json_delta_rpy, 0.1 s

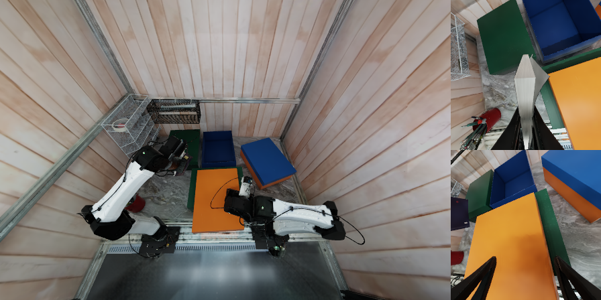R 154 -110 202, 73 22 -64, -7 -92 -39, 90. L 267 181 307, 54 5 -84, -25 -94 -22, 13. Camera -118 -50 874, 64 -1 -77, -1 -100 0

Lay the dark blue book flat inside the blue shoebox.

{"right": {"grip": 1.00}, "left": {"position": {"x": 9.5, "y": -11.3, "z": 2.0}, "rotation": {"roll": 3.6, "pitch": -1.2, "yaw": -4.7}, "grip": 0.00}}
